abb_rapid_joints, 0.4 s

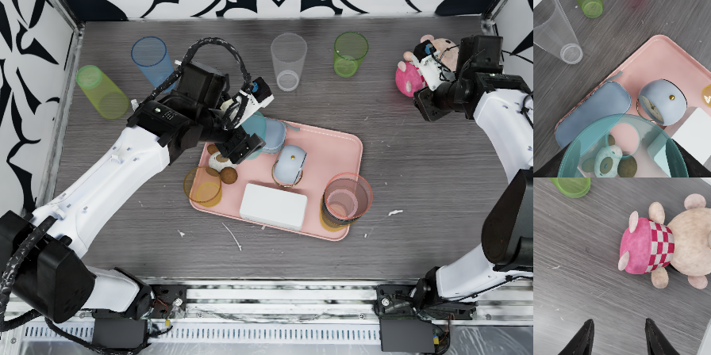R joints -5 101 75 -36 -7 -34, 432 -329 119, 48 7 -88, 45 -87 18, 44. L joints -30 91 73 -38 17 23, 333 61 176, 32 -51 -80, -85 -53 0, 78. Camera 2 1 873, 31 3 -95, 0 -100 -3
T_ROB_R: MoveAbsJ [-5.2,100.9,74.7,-35.8,-6.9,-33.9], vmax, fine, tool0;
T_ROB_R: g_MoveTo 43.5;
T_ROB_L: MoveAbsJ [-29.7,91.3,73.3,-37.6,16.9,23.3], vmax, fine, tool0;
T_ROB_L: g_MoveTo 77.9;

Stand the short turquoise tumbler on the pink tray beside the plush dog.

T_ROB_R: MoveAbsJ [-10.9,105.1,75.0,-28.1,-10.9,-44.6], vmax, fine, tool0;
T_ROB_L: MoveAbsJ [-31.5,87.1,65.5,-31.1,17.7,23.6], vmax, fine, tool0;
T_ROB_L: g_MoveTo 70.9;
